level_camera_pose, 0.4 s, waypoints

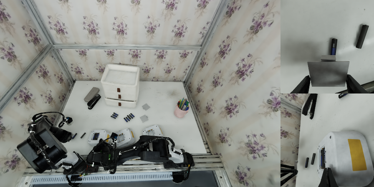R -229 817 271, -44 47 77, 64 76 -11, 0. L -466 827 293, 11 99 13, 94 -6 -32, 54. Camera 882, 3 77 64, 100 -3 0
R443704318456547577564576489000 L384707323511599513594494468054

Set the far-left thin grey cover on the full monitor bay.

L402704325525596510558494419049
